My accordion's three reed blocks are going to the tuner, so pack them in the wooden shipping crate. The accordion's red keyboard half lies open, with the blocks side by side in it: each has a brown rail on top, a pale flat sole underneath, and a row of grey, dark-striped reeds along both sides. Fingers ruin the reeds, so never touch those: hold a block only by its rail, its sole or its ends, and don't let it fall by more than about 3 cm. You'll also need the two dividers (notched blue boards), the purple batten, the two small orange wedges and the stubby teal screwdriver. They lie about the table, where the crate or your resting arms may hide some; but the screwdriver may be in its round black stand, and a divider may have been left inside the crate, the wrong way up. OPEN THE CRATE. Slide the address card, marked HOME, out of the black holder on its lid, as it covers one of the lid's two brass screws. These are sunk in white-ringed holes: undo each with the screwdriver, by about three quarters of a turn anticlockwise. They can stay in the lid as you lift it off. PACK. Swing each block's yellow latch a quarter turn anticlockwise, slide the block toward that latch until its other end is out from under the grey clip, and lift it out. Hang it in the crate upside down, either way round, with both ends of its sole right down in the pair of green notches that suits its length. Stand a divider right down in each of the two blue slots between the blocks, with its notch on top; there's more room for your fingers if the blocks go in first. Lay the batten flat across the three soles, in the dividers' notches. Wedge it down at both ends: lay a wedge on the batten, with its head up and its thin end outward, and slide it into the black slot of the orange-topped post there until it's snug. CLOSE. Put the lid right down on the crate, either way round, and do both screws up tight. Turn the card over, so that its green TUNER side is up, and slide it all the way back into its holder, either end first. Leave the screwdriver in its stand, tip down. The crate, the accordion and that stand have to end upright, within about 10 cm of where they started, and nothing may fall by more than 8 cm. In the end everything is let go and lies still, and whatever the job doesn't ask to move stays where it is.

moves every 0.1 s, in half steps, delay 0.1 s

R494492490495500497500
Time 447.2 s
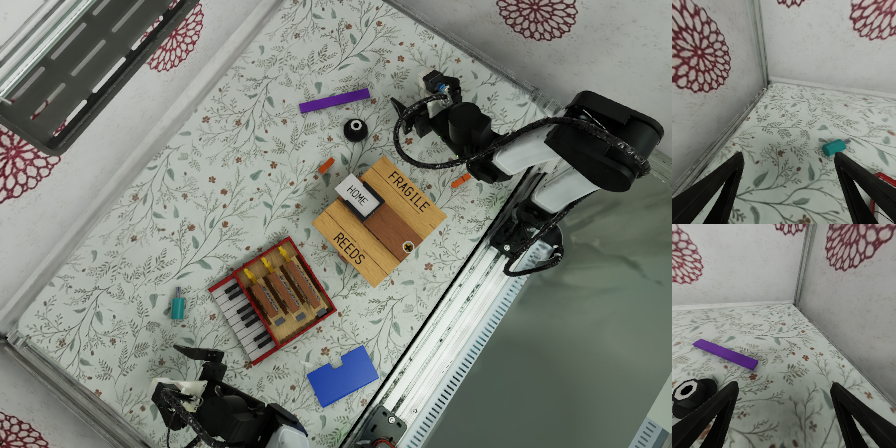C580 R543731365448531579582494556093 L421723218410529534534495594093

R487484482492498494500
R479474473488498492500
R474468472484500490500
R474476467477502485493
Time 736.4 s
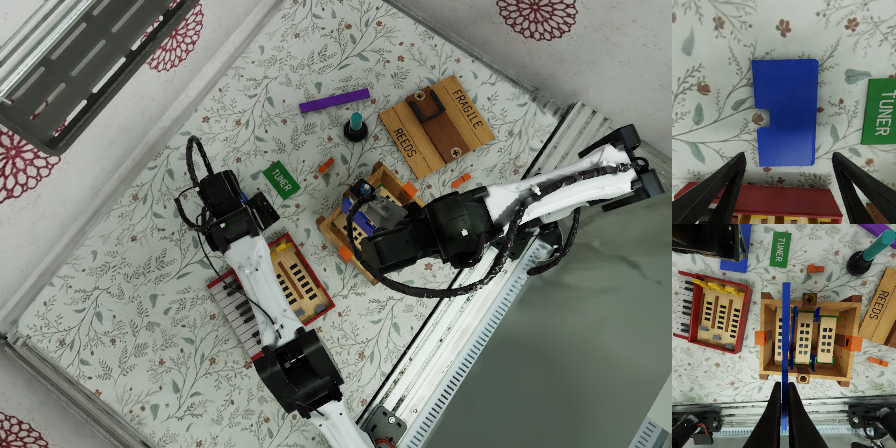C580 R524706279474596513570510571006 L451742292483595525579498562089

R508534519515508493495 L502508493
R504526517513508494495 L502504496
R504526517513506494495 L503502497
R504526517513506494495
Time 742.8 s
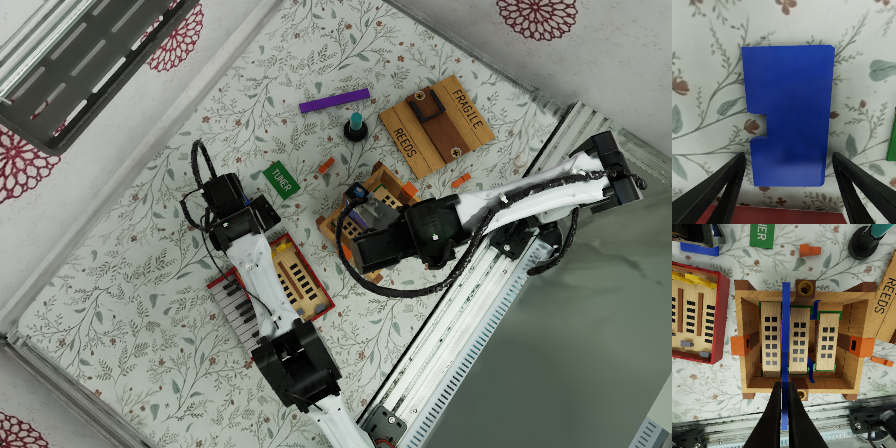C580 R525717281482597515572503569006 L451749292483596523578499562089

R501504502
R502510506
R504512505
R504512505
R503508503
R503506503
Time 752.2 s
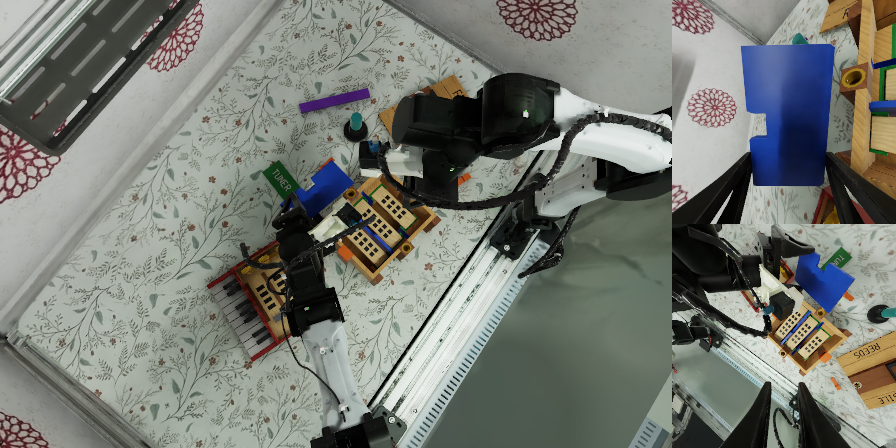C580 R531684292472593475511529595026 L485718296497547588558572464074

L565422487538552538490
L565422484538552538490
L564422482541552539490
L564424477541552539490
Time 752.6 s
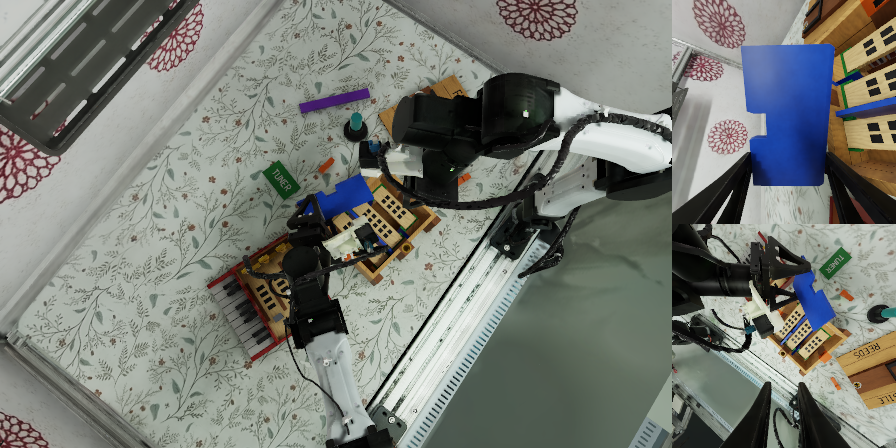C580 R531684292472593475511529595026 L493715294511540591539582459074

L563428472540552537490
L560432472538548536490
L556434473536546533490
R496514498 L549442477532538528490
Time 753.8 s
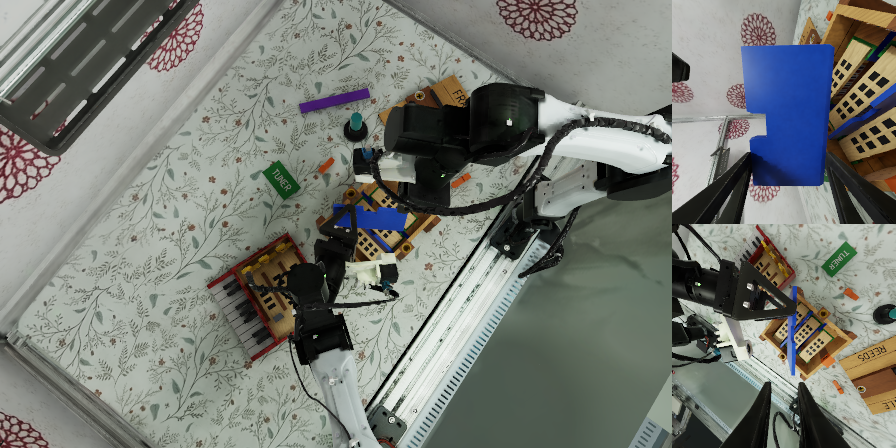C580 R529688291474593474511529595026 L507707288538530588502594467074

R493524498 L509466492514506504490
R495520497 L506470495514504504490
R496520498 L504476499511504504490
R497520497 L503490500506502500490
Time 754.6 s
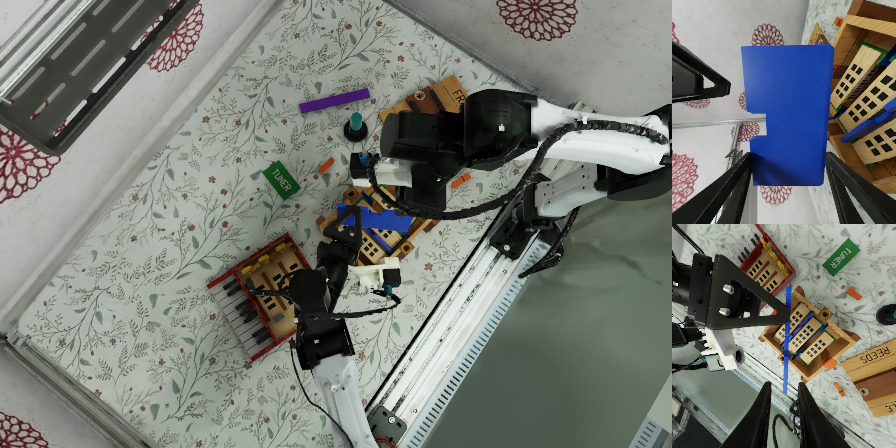C580 R529691290474593474511529595026 L508703287541524588499597474074

R498508501 L497504500
L497504500
L497504500
L498504501
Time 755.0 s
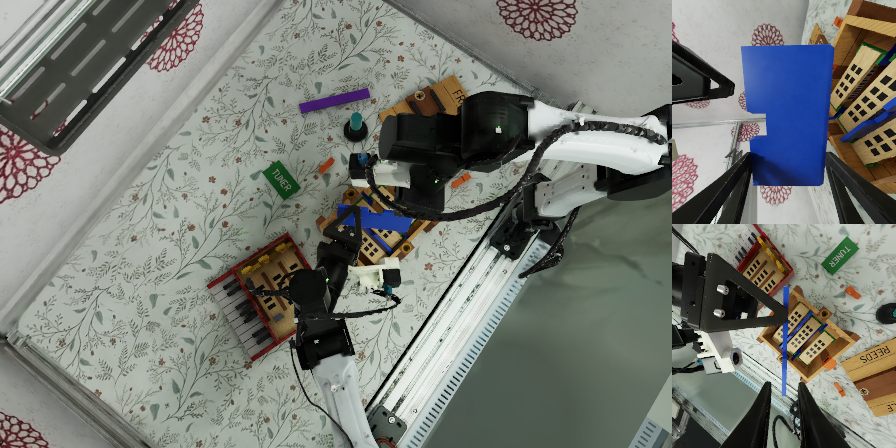C580 R529692290474593475512529595026 L508703287541524588499597474074

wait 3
R497512497
R495520494502500499500
R495522494
R490516495
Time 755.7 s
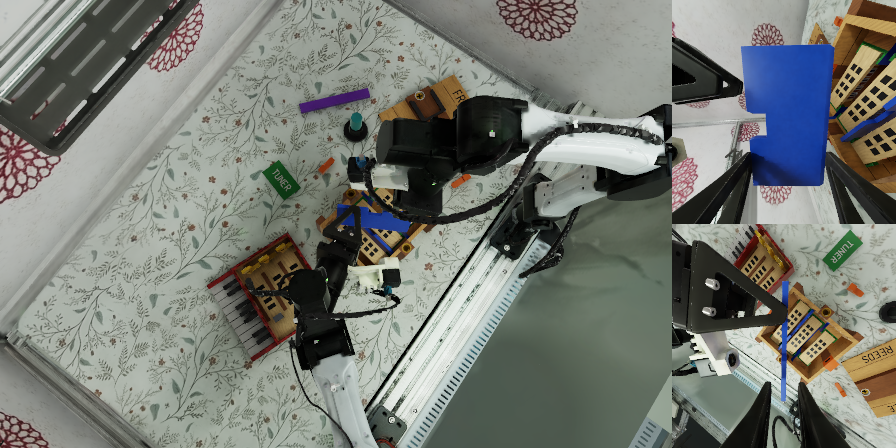C580 R529694289476594475512528595026 L508703287540524588499597474074

R490514498
R490512498
R493510498
R492508497
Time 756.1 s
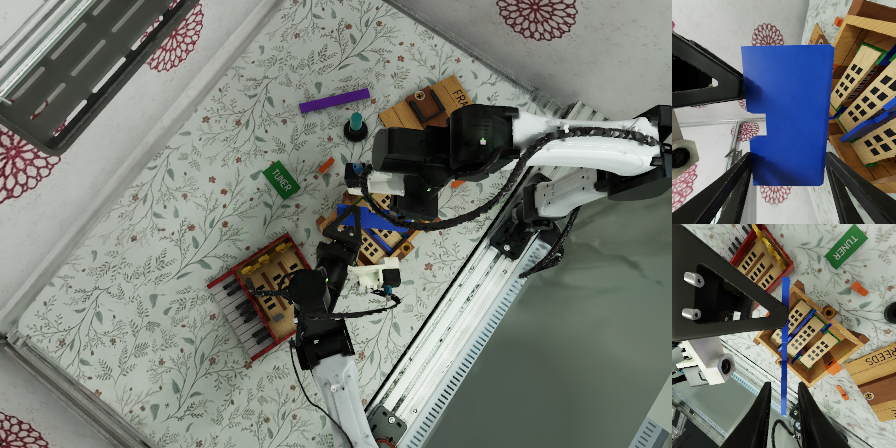C580 R528698289477594476513528595026 L508703287540524588500597474074

R492508497
R493504498
R494500500
R496496501
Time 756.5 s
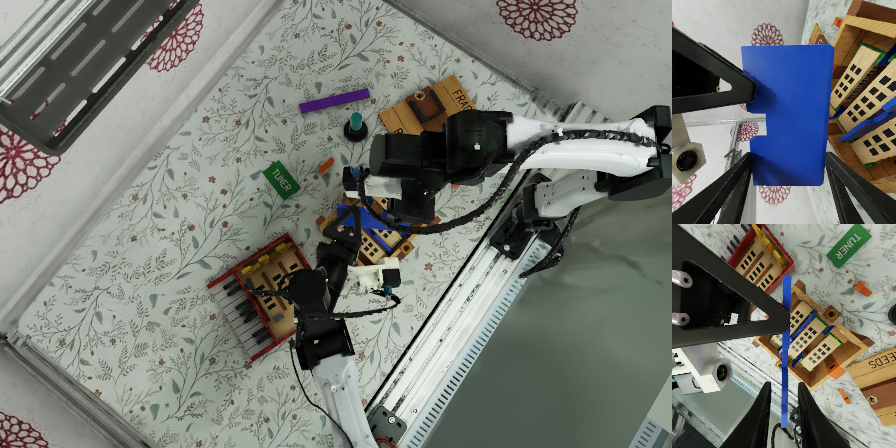C580 R527700288477594476513528595026 L508703287540524588500596474074

R498494501
R498496501
R501496502
R501496502
R501496502
R501496502
R500494500
R501496502
R501496502
R500496500
hold
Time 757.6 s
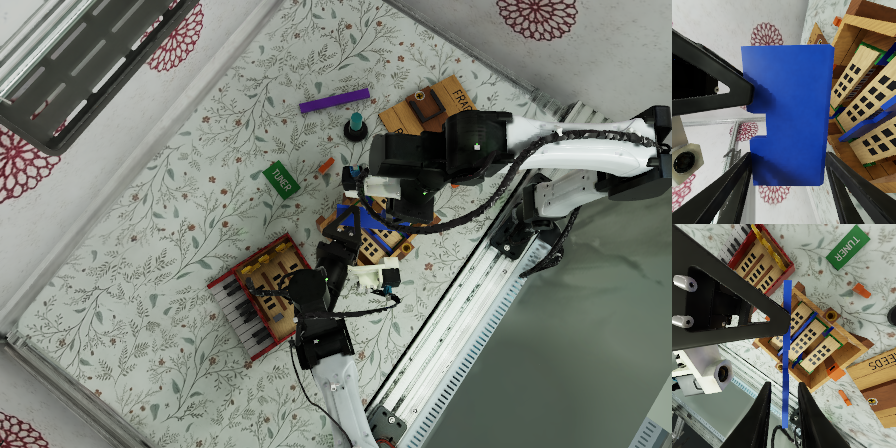C580 R527700288476594476513528595026 L508703287540524588500596473074

hold
hold
R500498500501500502474
R500498500501500502474
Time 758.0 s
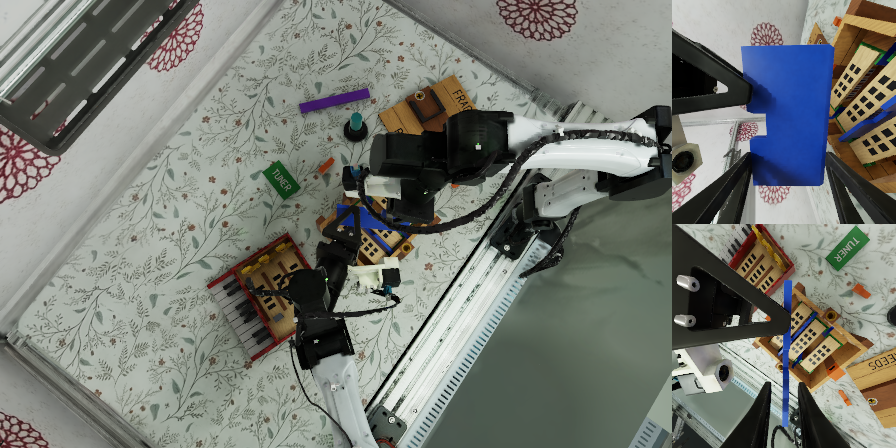C580 R527700288476594476512528595017 L508703287540524588500596473074

R500498500501500502491
R500498500501500502495
R500498500501500502495
R500498500501500502495
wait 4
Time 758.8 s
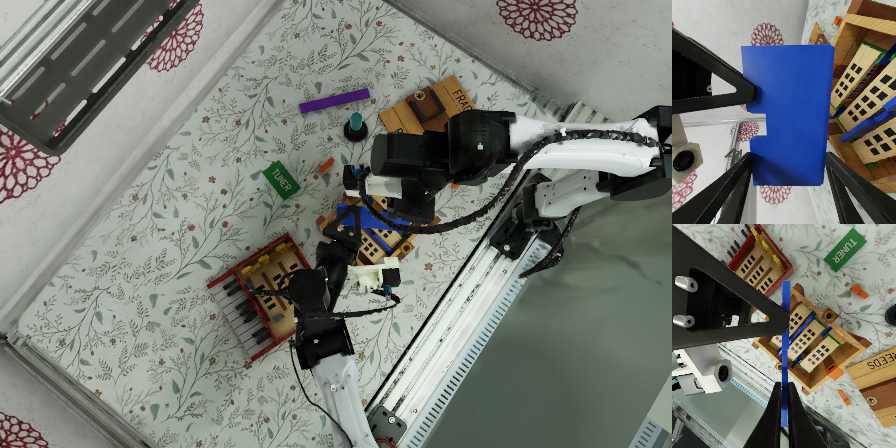C580 R527699288475594477513527595005 L508703287540524588499597474074

L499502498500500500516
L499502498500500500516
L499502498498500501512
hold
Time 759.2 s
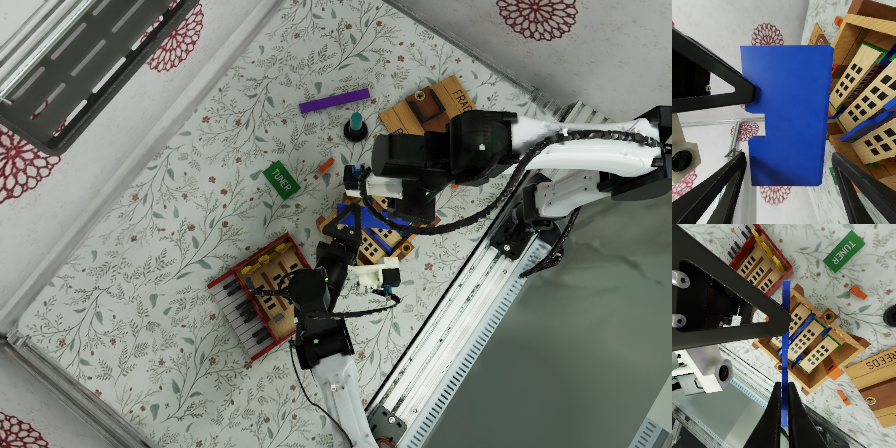C580 R527699289474594477513527596005 L508703287540524588500597474088

R499504498
hold
L493492482
L486486465
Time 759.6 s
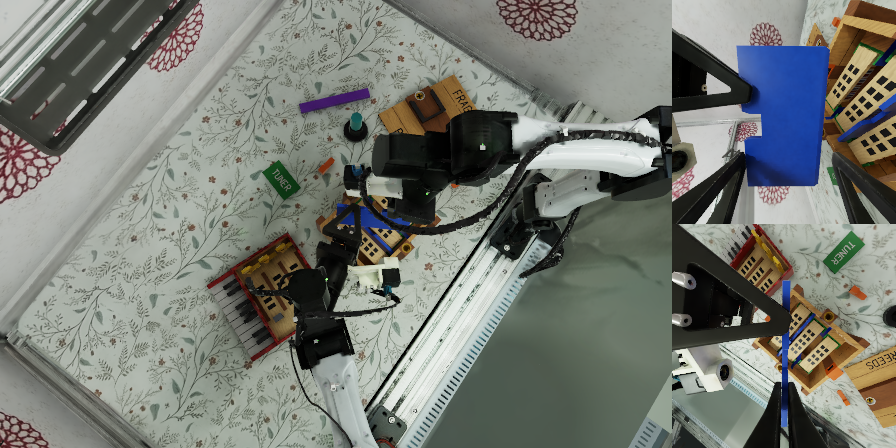C580 R527699289474594477513527596005 L508704287540525588500596473089

L473482441502490493500
L469480421501484483500
R503506500503510497495 L472486421501476470500
R506508500506520498495 L471488433501472465500
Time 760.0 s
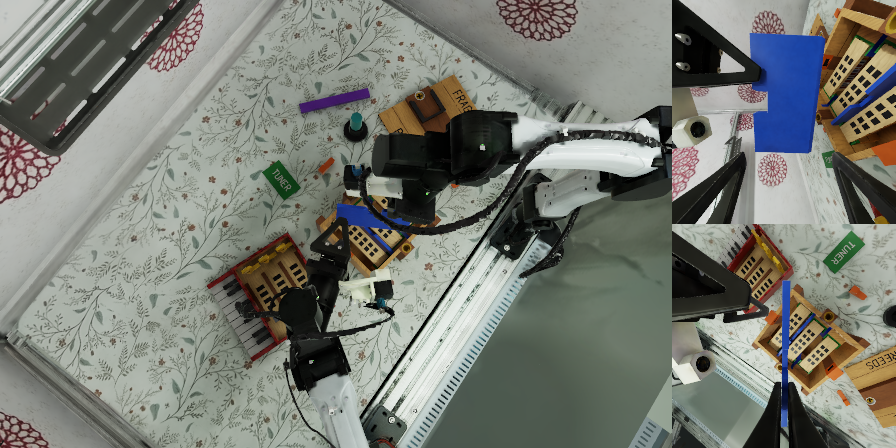C580 R527699288474594477513527596005 L502702279533524591506596473089

R511510504510534497495 L470488441502468462500
R515506508517544498495 L464486446503464461500
R516502513520552502495 L460482447505462459500
R516502518523558502495 L459484446505460459500
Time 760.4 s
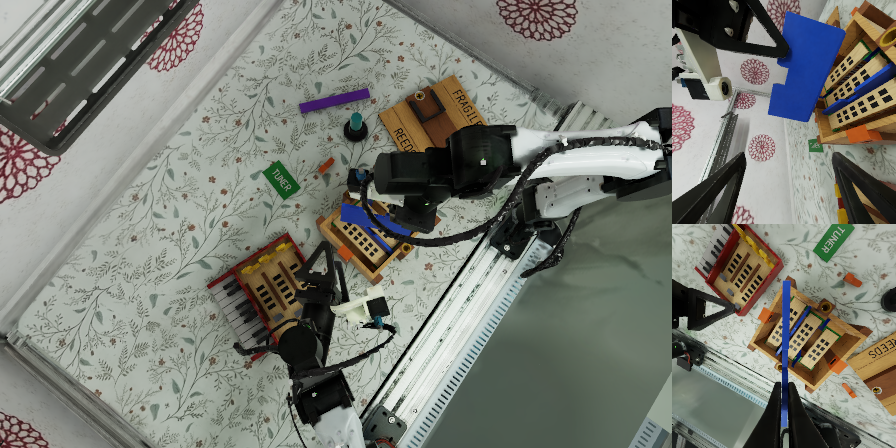C580 R529702287475596485526521594005 L497701269522520595527593474089

R514504522523562502495 L457488447505460459500
R514504525524564500495 L457490444502458459500
R516504525524564500495 L457496444500458457500
R521506527526564499495 L456502443498458457500
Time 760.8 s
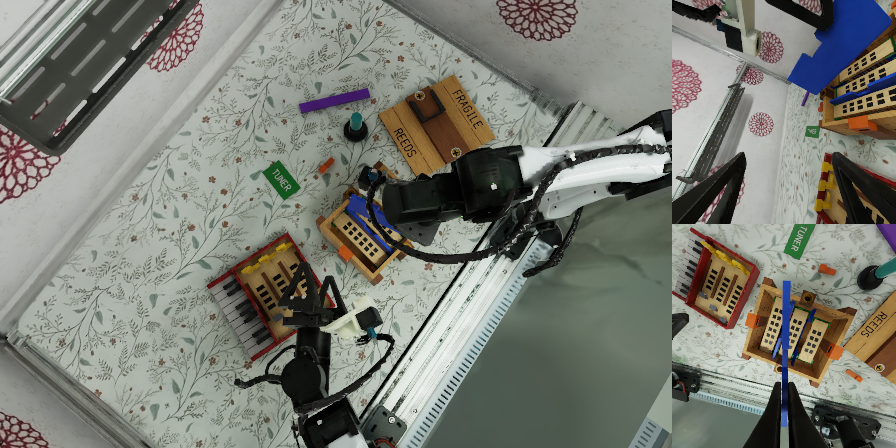C580 R531703286473596500548513587005 L491698261505515599548587484089

R522526529523556496495 L456510443496458456500
R519544528520548496495 L456518443495458454500
R515546527516534494495 L458522441494460453500
R505534522511522498495 L459524440494460453500
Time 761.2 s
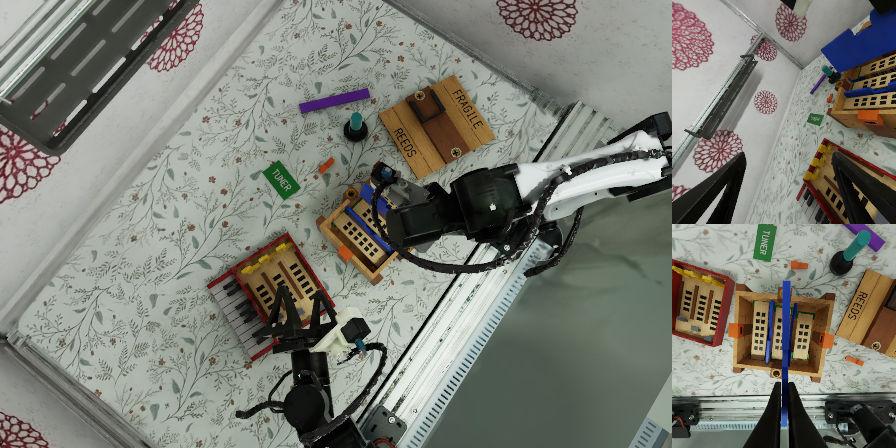C580 R534707287477596514567506574005 L484695253488514598565576497089

R496514517510514502495 L459524440494460453500
R495506515508508503495 L459524440494460453500
R496502514508506501495 L459520440495460454500
R499502514508504501495 L459512443496460456500
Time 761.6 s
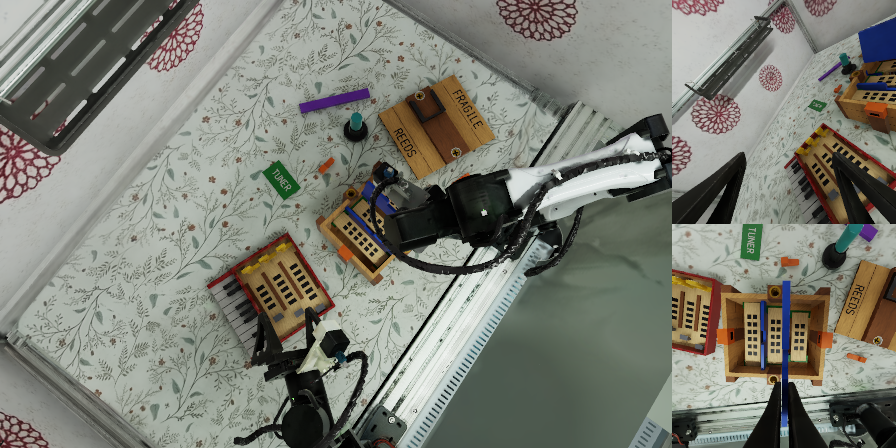C580 R534710287477596516571505570005 L478696244471520594579561511089

R500500513510504499495 L460500444498460457500
R502500514509504498495 L460496444499460459500
R502500511507504499495 L462498443499460459500
R502500509 L463502442499460459500
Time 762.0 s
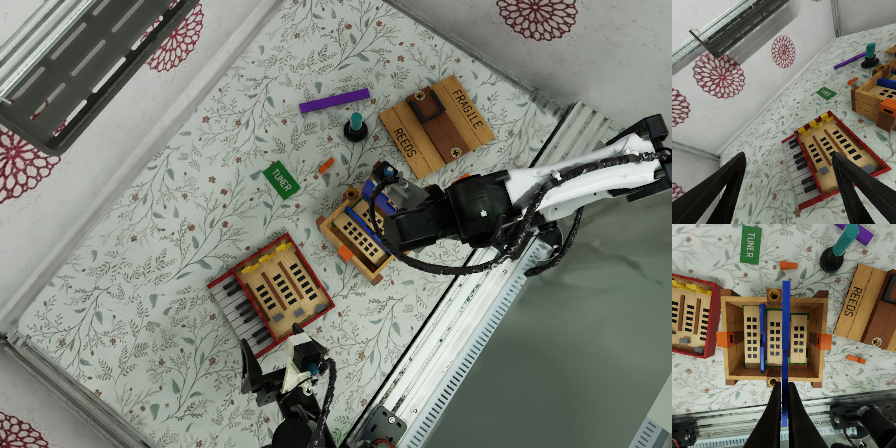C580 R534710288477596518572504569006 L471696235457529586585544527089

R502500506 L465502441499460459500
R504500505 L466500442500460460500
R504502502 L466500442500462460500
L467500444500462460500
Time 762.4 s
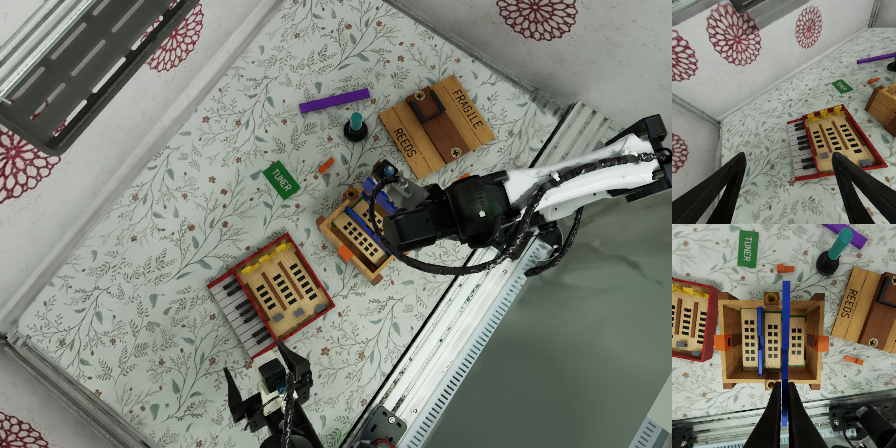C580 R534710289477595520573503569006 L465695226447539575584527546089

L469502445500464460500
L474506451499468462500
L484506463501476470500
L489504472500480476500
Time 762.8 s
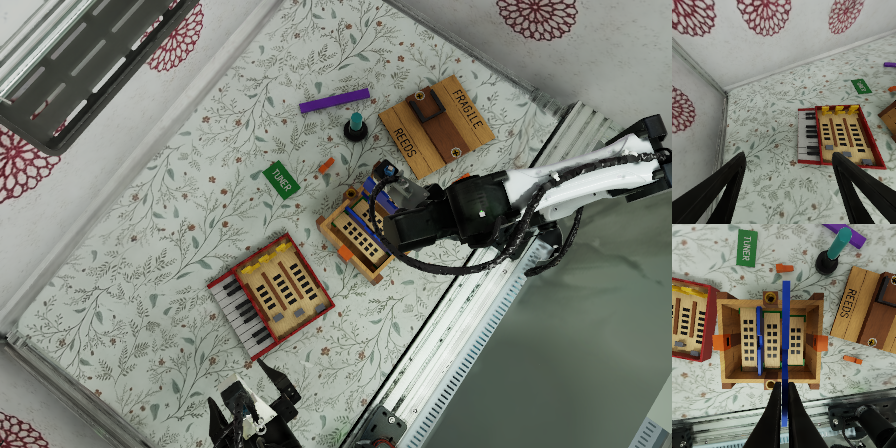C580 R534710289477595520573503569006 L458695217440550563577512563089

L493502477502484480500
L489496478501486483500
L489494478501486486500
L495496488501492492500
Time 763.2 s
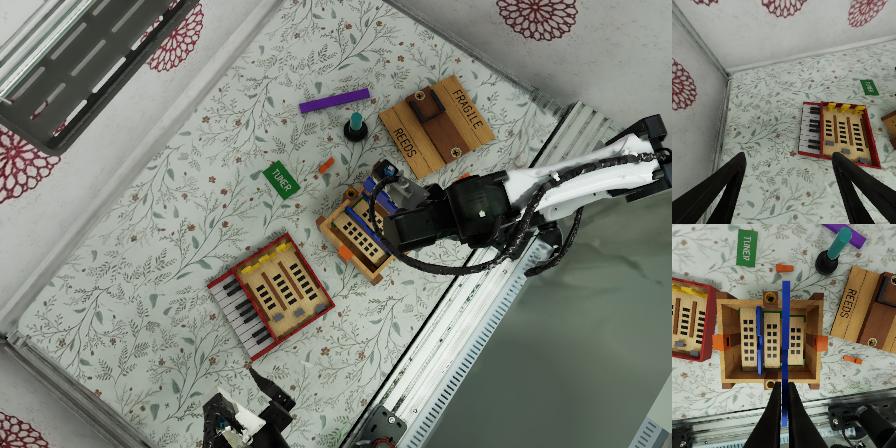C580 R534710289477595520573503569006 L456695213440556557571504570089

L498498491501494492500
L497498490501494492500
L491492487502492493500
L491492487502492493500
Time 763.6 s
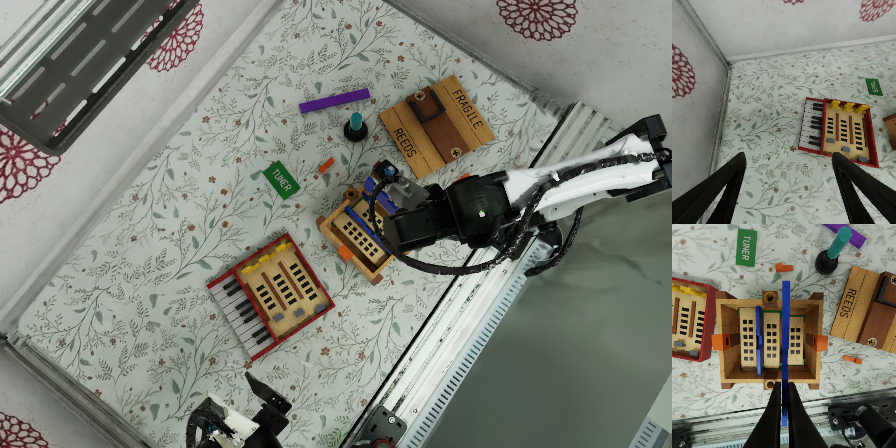C580 R534710289477595520573502569006 L455696211441561554568500574089

L496492493502496496500
L499494498
L501494502
L501494502
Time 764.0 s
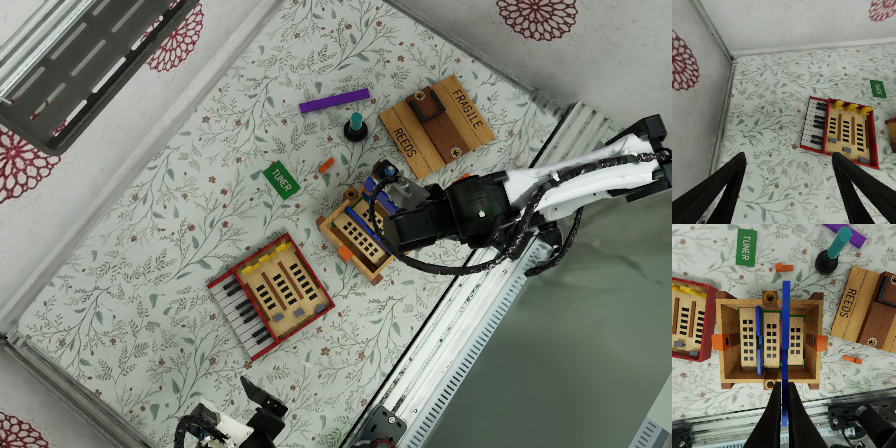C580 R534710289477595520573502569005 L454696209441562551565499576089

L500492503
L501492504
L501492504
L501494504
L501496502
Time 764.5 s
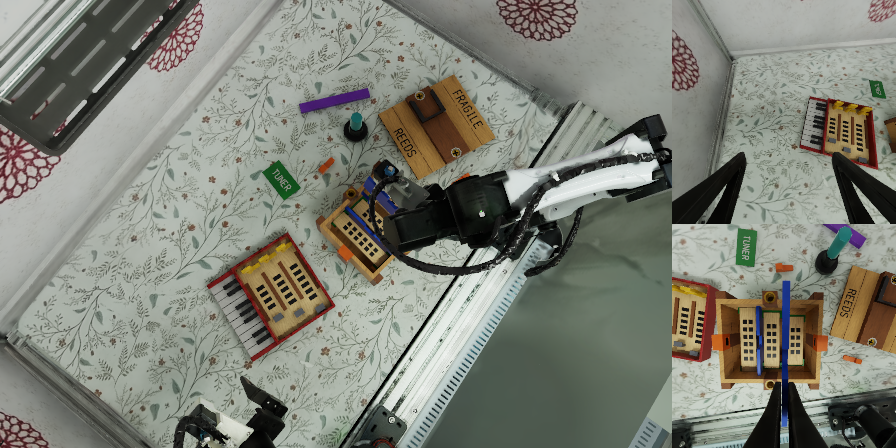C580 R534710289477595520573502569006 L454696210441562552565498576089

L501496502
hold
hold
hold
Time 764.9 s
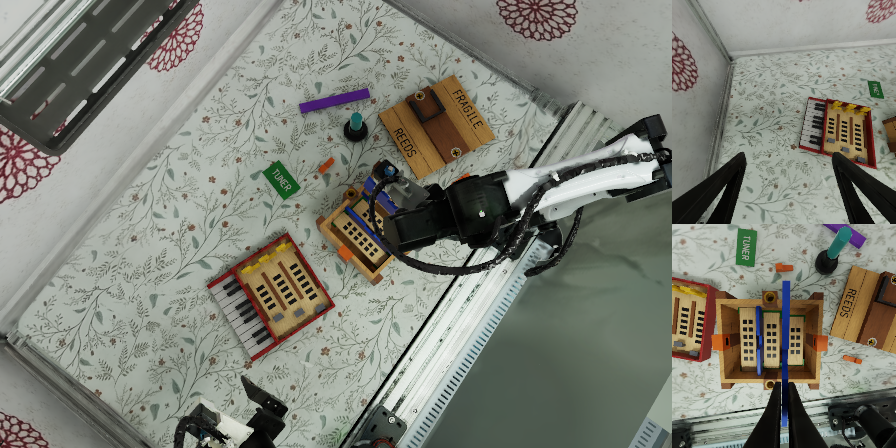C580 R534710289478595520573502569006 L454695210442562552566498575089

R499504498
R499508498
R499510498
R496510498
R492508497
R492508497
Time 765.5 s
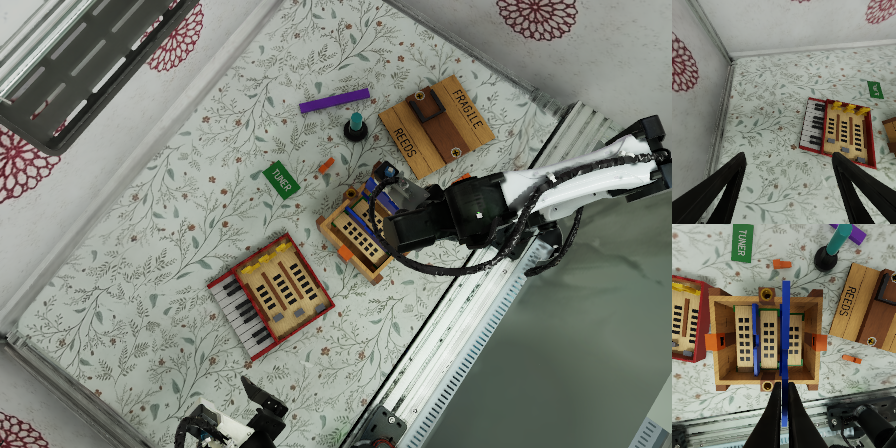C580 R535712289479596521573501569005 L455695210441562553566498575089

R493504495
R495502494
R496500493
R498498491
